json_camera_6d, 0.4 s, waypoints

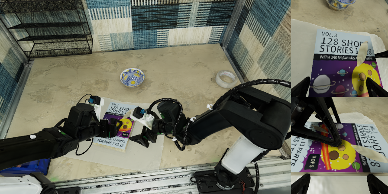R -39 124 746, -84 12 53, 25 -77 58, 92. L -144 105 752, 45 -8 89, 89 0 -45, 92. Camera 718, -1 -60 -80
{"right": {"position": [-0.039, 0.124, 0.746], "rotation": [-0.479, -0.621, -0.620, 0.253, -0.774, 0.580], "gripper": 0.092}, "left": {"position": [-0.144, 0.105, 0.752], "rotation": [-0.038, -0.997, -0.073, 0.892, -0.001, -0.452], "gripper": 0.092}}

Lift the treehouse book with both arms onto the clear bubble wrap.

{"right": {"position": [-0.033, 0.137, 0.768], "rotation": [-0.456, -0.625, -0.634, 0.275, -0.776, 0.567], "gripper": 0.092}, "left": {"position": [-0.134, 0.107, 0.758], "rotation": [-0.036, -0.992, -0.119, 0.863, 0.030, -0.504], "gripper": 0.092}}
